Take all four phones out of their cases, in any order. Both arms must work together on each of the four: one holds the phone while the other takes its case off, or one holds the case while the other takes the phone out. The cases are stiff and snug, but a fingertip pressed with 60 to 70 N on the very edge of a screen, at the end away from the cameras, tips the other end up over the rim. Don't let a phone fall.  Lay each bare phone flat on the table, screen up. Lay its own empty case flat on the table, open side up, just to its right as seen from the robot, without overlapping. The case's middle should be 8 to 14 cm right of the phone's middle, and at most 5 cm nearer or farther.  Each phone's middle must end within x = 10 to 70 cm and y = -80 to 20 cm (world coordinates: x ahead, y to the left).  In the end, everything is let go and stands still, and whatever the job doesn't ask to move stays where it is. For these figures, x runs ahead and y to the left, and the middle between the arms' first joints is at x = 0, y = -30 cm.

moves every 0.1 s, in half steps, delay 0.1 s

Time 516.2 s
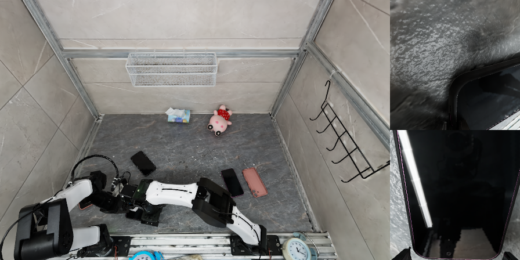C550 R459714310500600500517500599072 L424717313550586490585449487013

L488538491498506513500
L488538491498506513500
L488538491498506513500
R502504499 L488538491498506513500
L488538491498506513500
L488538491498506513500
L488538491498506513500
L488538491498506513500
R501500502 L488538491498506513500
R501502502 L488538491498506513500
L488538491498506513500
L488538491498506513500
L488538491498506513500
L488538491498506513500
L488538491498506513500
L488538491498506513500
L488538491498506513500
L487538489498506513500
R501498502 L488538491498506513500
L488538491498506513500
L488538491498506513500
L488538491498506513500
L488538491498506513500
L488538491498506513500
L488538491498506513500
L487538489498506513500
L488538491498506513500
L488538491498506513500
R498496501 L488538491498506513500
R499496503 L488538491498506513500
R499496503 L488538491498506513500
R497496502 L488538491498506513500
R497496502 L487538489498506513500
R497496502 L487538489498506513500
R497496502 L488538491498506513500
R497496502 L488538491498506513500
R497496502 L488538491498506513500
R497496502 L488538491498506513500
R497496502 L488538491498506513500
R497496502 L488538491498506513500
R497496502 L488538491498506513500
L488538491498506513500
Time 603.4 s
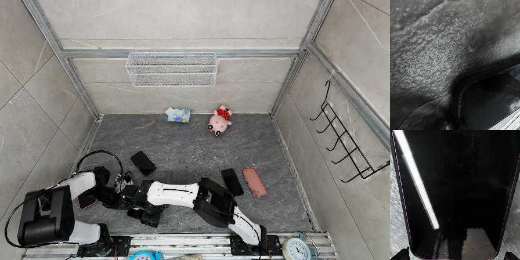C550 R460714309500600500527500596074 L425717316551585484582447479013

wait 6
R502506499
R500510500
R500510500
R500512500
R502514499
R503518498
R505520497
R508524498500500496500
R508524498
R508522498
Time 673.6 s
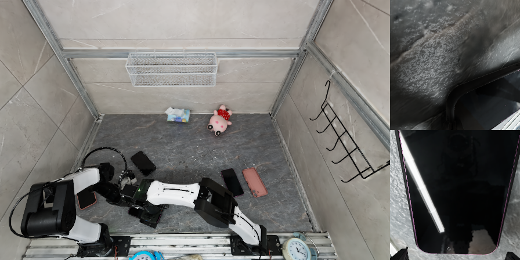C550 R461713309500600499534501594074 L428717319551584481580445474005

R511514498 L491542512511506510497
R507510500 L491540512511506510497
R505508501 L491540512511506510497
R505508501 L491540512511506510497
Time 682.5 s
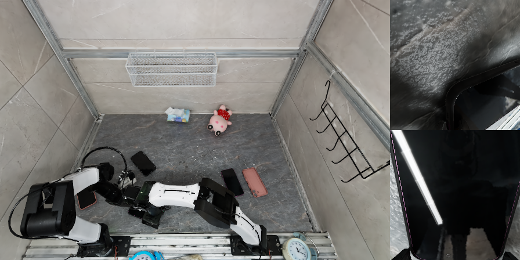C550 R461715309499600500532500595072 L428716319551584480580445475013

R510514497499500494500 L496492505
R510514497499500494500 L496492505
R510514497499500494500 L496492505
R510514497499500494500 L496492505
R510514497499500494500 L496492505
R510514497499500494500 L496494505
R510514497499500494500 L496496505
R510514497499500494500 L498498504
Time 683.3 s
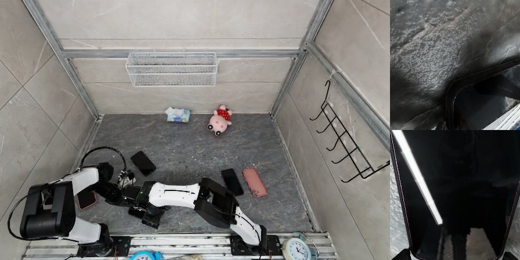C550 R461715309499600500532500595072 L427715319551584481581446476013

R510514497499500494500
R510514497499500494500
R510514497499500494500
R510514497499500494500 L501504497
R510514497499500494500 L501506495
R510514497499500494500 L501508495
R510514497499500494500 L503510494
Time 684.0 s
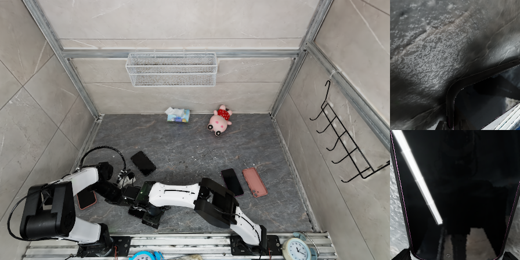C550 R461715309499600500532500595072 L427715319551584482581446476013

R510514497499500494500 L506514494
R510514497499500494500 L508516493
R510514497499500494500 L504524495503502501500
R510514497499500494500 L502530499504504502500
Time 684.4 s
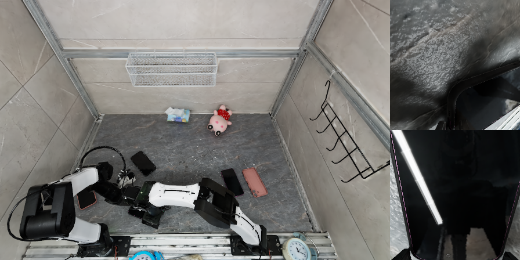C550 R461715309499600500532500595072 L427715320551584483581446477013

R510514497499500494500 L500532500505504504500
R510514497499500494500 L500528500504504502500
R510514497499500494500 L499530498503504505500
R511514496499500494500 L498532501504506507500
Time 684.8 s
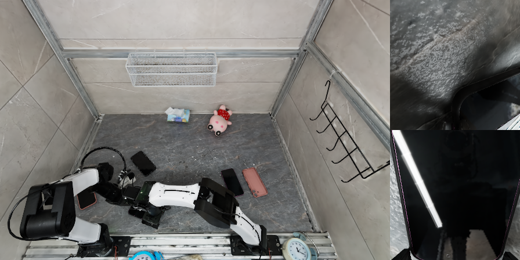C550 R461715309499600500532500595072 L427717320551585484581447475014

R510514497499500494500 L497538502506506506500
R511514496499500494500 L495540503505506509500
R511514496499500494500 L497540502505506509500
R510514497499500494500 L497540502505506509500
R512514497499500494500 L495540503507506508500
R511514498499500494500 L495540503507506508500
R511514496499500494500 L497540502505506509500
R511514496499500494500 L497540502505506509500
R512514497499500494500 L495540503507506508500
R512514497498500492500 L495540503507506508500
R512514497498500492500 L497516502503504505500
R510514497499500494500 L498494501500500500500
R511514496499500494500 L500492500497502499500
R511514496499500494500 L498490501495502499500
R511514498499500494500 L503494494
R510514497499500494500 L507500484495504499500
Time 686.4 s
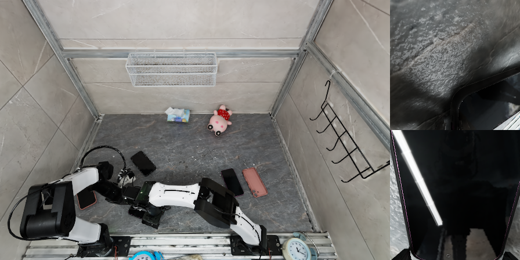C550 R461715309499600500532500595072 L427715321551585484581447475014

R512514497499500494500 L507504480495504499500
R510514497499500494500 L506506483
R510514497499500494500 L505508485
R510514497499500494500 L505508485
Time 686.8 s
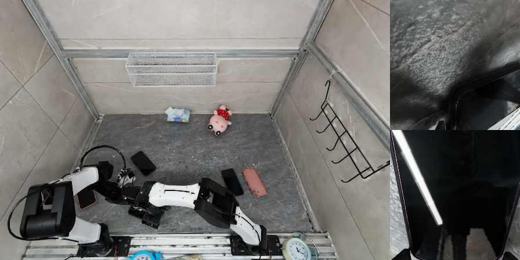C550 R461715309499600500532500595072 L427715321551584483581447476014

R510514497499500494500 L505508485
R510514497499500494500 L505508485
R510514497499500494500 L505508485
R510514497499500494500 L505508488
R510514497499500494500 L503504494
R510514497499500494500 L502502499
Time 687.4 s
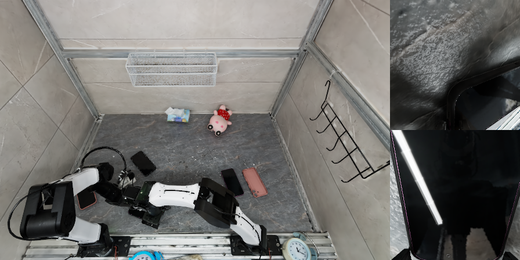C550 R461715309499600500532500595072 L427716319551584481581446477014

R510514497499500494500
R510514497499500494500
R510514497499500494500
R510514497499500494500 L503502501
R510514497499500494500 L503504498
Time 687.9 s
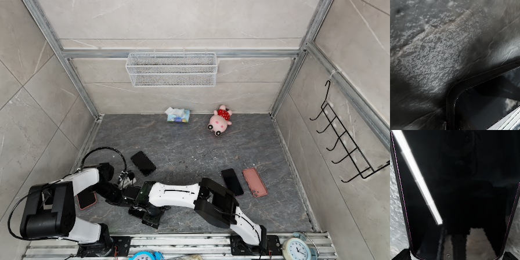C550 R461715309499600500532500595072 L428716319551584481581446476014

R510514497499500494500 L505504497
R510514497499500494500 L504504500
R510514497499500494500 L503504501
R510514497499500494500 L503504501
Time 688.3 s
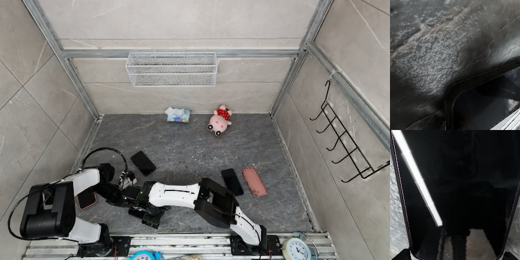C550 R461715309499600500532500595072 L428717319551584481580446475014

R510514497499500494500 L502508503503498501500
R510514497499500494500 L500512507504500502500
R511514498499500494500 L500512507
R511514498499500494500 L499516510504500502500
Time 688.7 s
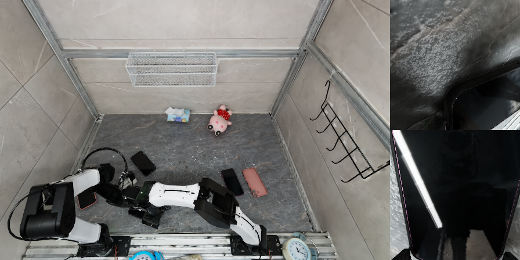C550 R461715309499600500532500595072 L428717319551584482580446474014

R511514498499500494500 L497520511505500504500
R510514497499500494500 L498520508505500504500
R510514497499500494500 L498520508
R512514497499500494500 L498518508
R511514498499500494500 L496518509
R511514498499500494500 L498518508
R511514496499500494500 L498518508
R511514498499500494500 L498518508
R512514497499500494500 L498518508
R511514498499500494500 L496524509506502506500
R511514498499500494500 L494528510507504508500
R511514496499500494500 L494534510509504507500
R510514497499500494500 L493538511510506508500
R511514498499500494500 L493538511510506508500
R511514498499500494500 L493536511510506508500
R511514498499500494500 L493536511510506508500
R510514497499500494500 L493536511510506508500
R511514498499500494500 L493536511510506508500
R511514498499500494500 L493538511510506508500
R511514496499500494500 L493536511510506508500
R512514497499500494500 L493536511510506508500
R511514498499500494500 L493536511510506508487
R511514498499500494500 L493536511510506508487
R510514497499500494500 L493538511508506509490
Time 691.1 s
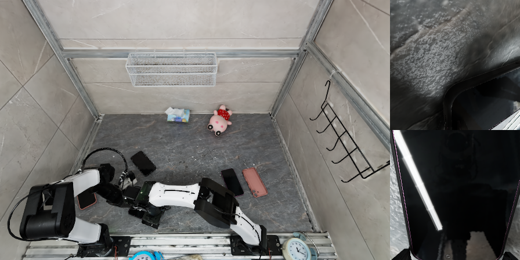C550 R461715309499600500532500595072 L428717319551584482580446474011

R511514498499500494500 L493538511508506509491
R511514496499500494500 L493538511508506509491
R511514498499500494500 L493538511508506509491
R511514498499500494500 L493538511508506509491
R510514497499500494500 L493538511508506509491
R510514497499500494500 L493538511508506509491
R511514498499500494500 L493538511508506509491
R511514498499500494500 L493538511508506509491
R511514498499500494500 L493538511510506508491
R511514496499500494500 L493538511508506509491
R511514498499500494500 L492538510508506509491
R511514498499500494500 L493538511508506509491
R510514497499500494500 L493538511508506509491
R512514497499500494500 L493538511510506508491
R511514498499500494500 L493538511510506508491
R512514497499500494500 L493538511508506509491
R511514496499500494500 L493538511508506509491
R511514496499500494500 L493538511510506508491
R510514497499500494500 L493538511508506509491
R511514498499500494500 L493538511508506509491
R511514498499500494500 L493538511508506509491
R512514497499500494500 L493536511510506508491
R511514498499500494500 L493538511510506508491
R511514496499500494500 L493538511508506509491
R511514496499500494500 L493538511508506509491
R511514498499500494500 L493536511510506508491
R511514498499500494500 L493538511510506508491
R511514498499500494500 L493538511508506509491
R511514498499500494500 L493538511508506509491
R510514497499500494500 L493538511508506509491
R510514497499500494500 L493538511508506509491
R511514498499500494500 L493538511508506509491
R512514497499500494500 L493538511508506509491
R511514496499500494500 L493538511508506509491
R511514498499500494500 L493538511508506509491
R511514498499500494500 L493538511510506508491
R512514497499500494500 L493538511508506509491
R512514497499500494500 L493538511508506509491
R510514497499500494500 L493538511508506509491
R510514497499500494500 L493538511508506509491
R511514498499500494500 L491524508507504508491
R512514497499500494500 L490512503505504509491
R512514497499500494500 L490514503505504509491
R511514498499500494500 L492516502502504508492
R510514497499500494500 L496518500
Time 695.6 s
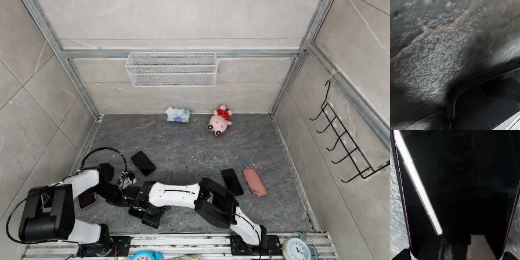C550 R461715309499600500532500595072 L427716319549585483581448473002

R511514498499500494500 L496518500
R511514498499500494500 L496518500
R511514496499500494500 L496518500
R511514498499500494500 L496518500
R511516498499500494500 L496518500
R511514498499500494500 L497506499501502502500
R510514497499500494500 L500494500
R511514498499500494500 L498492501497498499514
R511514498499500494500 L498490501493496495513
R511514498499500494500 L500492500493496495510
R510514497499500494500 L502496499494496497500
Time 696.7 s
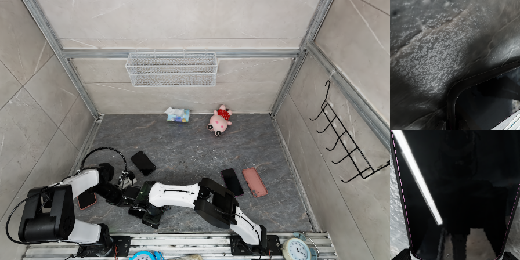C550 R461715308499600500532500595072 L428716319550585483581448473013

R511514498499500494500 L500498504
R511514498499500494500 L499500505
R510514497499500494500 L499500505
R510514497499500494500 L499500505
R511514498499500494500 L499500505
R510514497499500494500 L499500505
R511514498499500494500 L499500505
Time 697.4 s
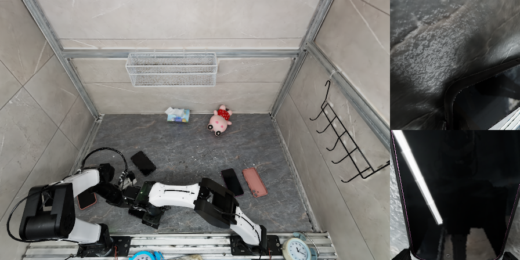C550 R461715308499600500532500595072 L428716318550584481580446474013

R511514498499500494500 L497498506
R510514497499500494500 L497498506
R510514497499500494500 L499498505
R510514497499500494500
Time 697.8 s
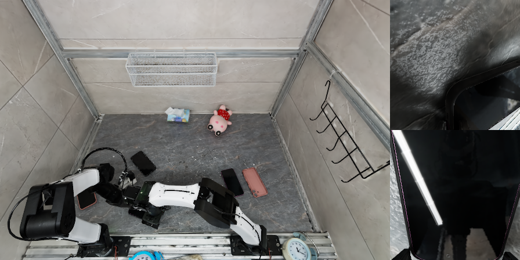C550 R461715308499600500532500595072 L428716319551584482580446475014

R510514497499500494500
R511514498499500494500
R511514498499500494500
R510514497499500494500
R510514497499500494500 L502502499
R511514498499500494500 L502504499
R510514497499500494500 L502506499
R511514498499500494500 L503506498
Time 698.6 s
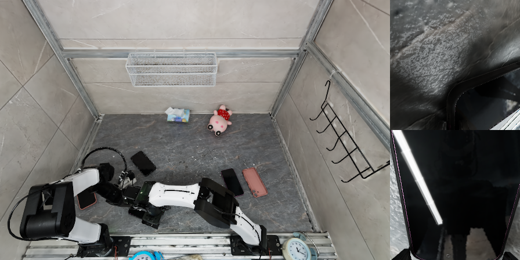C550 R461715308499600500532500595072 L428716319551584482581446476014

R510514497499500494500 L503510501503502501500
R511514498499500494500 L499514503
R511514498499500494500 L499516503503504501500
R511514498499500494500 L497518502504504502500
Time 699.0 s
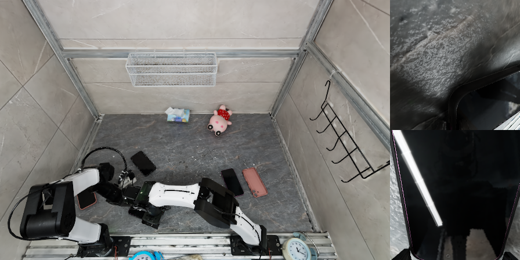C550 R461715309499600500532500595072 L428717320551584483581446476014

R511514498499500494500 L498520504506504503500
R510514497499500494500 L498520504506504503500
R511514498499500494500 L497520502505504504500
R511514498499500494500 L497520502505504504500
R511514498499500494500 L497520502505504504500
R510514497499500494500 L497520502505504504500
R512514497499500494500 L497520502505504504500
R511514498499500494500 L497520502505504504500
R511514498499500494500 L497520502505504504500
R511514498499500494500 L495524503506504506500
R511514498499500494500 L494530506506506506500
R511514498499500494500 L494534506507506508500
R511514498499500494500 L492538507510506508500
R511514498499500494500 L492544510511508510500
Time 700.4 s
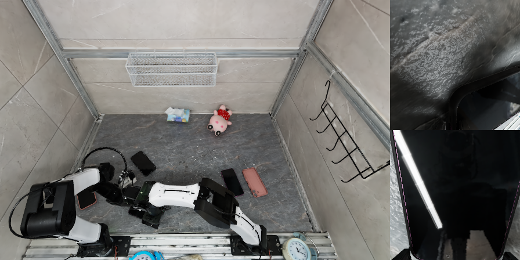C550 R461715308499600500532500595072 L428717320551584482581446476014

R511514498499500494500 L492546510511508510500
R511514498499500494500 L492546510511508510500
R510514497499500494500 L492546510511508510500
R511514498499500494500 L492544510511508510500
R511514498499500494500 L492544510512508512500
R511514498499500494500 L490544511513508511500
R511514498499500494500 L492546510511508510500
R511514498499500494500 L492546510511508510500
R511514498499500494500 L492546510511508510500
R511514498499500494500 L490544511513508511500
R516522495497500490500 L492548510512508512500
R522536494497500488500 L496552509512508512500
R530556492494500482500 L498558508511508510500
R538574489494500478500 L500560507513508511500
R546588487492500475500 L500562507513508511500
R554602485492500470500 L500562512513508511500
R554608485493500472500 L500562512516508512487
R554616485493500472500 L500564512516508512487
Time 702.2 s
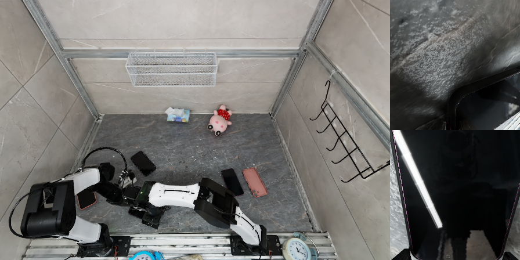C550 R461716308499600500532500595072 L428717320552584482580445477011

R555620487492500470500 L497568506514510513493
R558634485491498468500 L498570501513510514500
R560636484491498468500 L498564508514510513500
R554628485493500472500 L498564508514510513500
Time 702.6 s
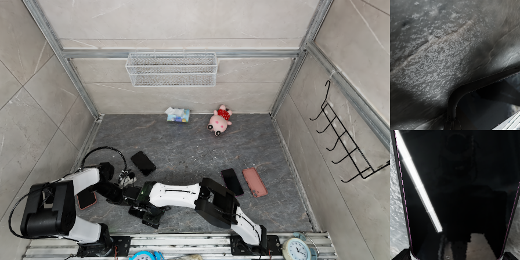C550 R461715308498600500533501595072 L428716320552584483581446477002

R555632487493500472500 L500564507514510513499
R555632487492500470500 L498562508514510513499
R555630487492500470500 L496558509514510513499
R555630487492500470500 L493556509514510513499
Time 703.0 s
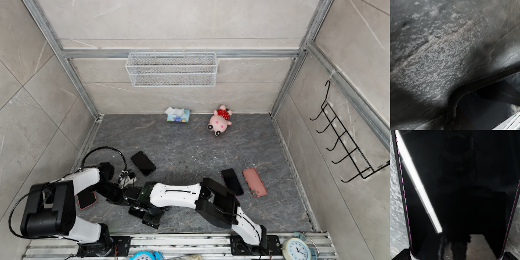C550 R461716308497600500533501595072 L428716320552584483581446477002

R555630487492500470500 L493552509514510513499
R555630487492500470500 L492552510514510513499
R554630485492500470500 L492550510514510513499
R555632487492500470500 L493554509514510513499
R555632487492500470500 L493554509513510511499
R556632486492500470500 L493554509513510511500
R555630487492500470500 L492552510514510513499
R555630487492500470500 L492552510514510513500
R555628487492500470500 L492552510514510513499
R555628487492500470500 L493554509513510511500
R554628485492500470500 L495558507513510511500
R555628487492500470500 L495558507514510513499
R555628487492500470500 L496560509514510513500
R554628485492500470500 L498562508514510513500
R555628487492500470500 L498564508514510513500
R554628485492500470491 L500564507514510513500
R555628487492500470491 L500564507514510513500
R555624487492500470493 L500564507514510513500
R558636485491498466500 L498562508514510513500
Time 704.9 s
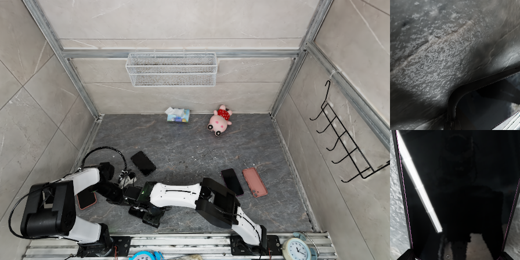C550 R461715308497600500533501595065 L428716320551584483581446477002

R564636483490498464500 L496556509514510513500
R563634484491498466500 L493554509514510513500
R556622486492500470500 L493554509514510513500
R556622486492500470500 L493556509513510511500
R556622486492500470500 L496558509513510511500
R556622486492500470500 L496558509513510511500
R556622486492500470500 L495556507513510511500
R556622486492500470500 L495556507513510511500
R556622486491500468500 L493556509513510511500
R556622486491500468500 L493554509513510511500
R556622486491500468500 L493554509513510511500
R500500500500500500500 L500500500500500500500
hold
R504512500 L499504494
R508514498 L500506496
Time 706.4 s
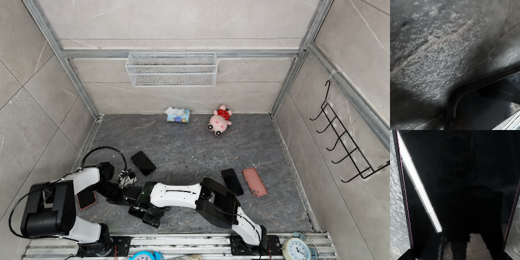C550 R461715308497600500533501595065 L428716320551584483581446477002

R508514498 L501508495
R508512498 L501508495
R508510498 L501508495
R508508498 L501508495
R508506498 L501508495
R508504498 L500508496
R506502499 L499506494
R504500500 L500506496
R504500500 L501506495
R504500500 L501506495
R504500500 L501506495
R504500500 L500506496
R504500500 L499506494
R504500500 L500506496
R504500500 L501506495
R504500500 L501506495
R504500500 L501506495
R504498500 L501504495
R504494500 L500500496
R504490500499500494500 L499496494498504501500
R506488499498502489500 L497492495498506501500
R504488500498502489516 L499492494498506501514
